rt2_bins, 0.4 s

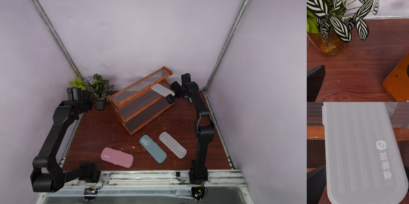R 502 -190 198, 46 45 -77, 68 -73 -2, 73. L 355 306 297, 76 0 -65, -1 -100 -1, 86. Camera -118 -68 878, 63 2 -77, 1 -100 -1

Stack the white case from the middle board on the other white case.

0 41 106 128 125 134 119 159 128 128 128 128 128 128 1
